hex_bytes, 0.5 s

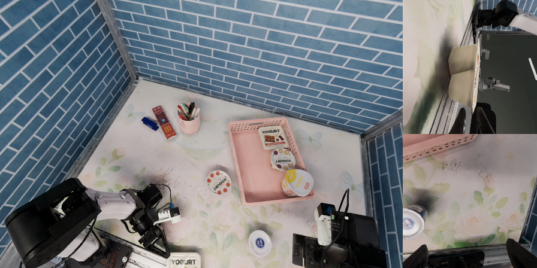R 301 576 -38, 18 97 13, 97 -16 -19, 92. L -113 705 -54, 67 18 -72, 12 -98 -13, 15. Camera 752, 0 88 47, 100 0 0

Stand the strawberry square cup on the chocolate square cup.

80080080080080080000080D7F28197FC8047FBD29
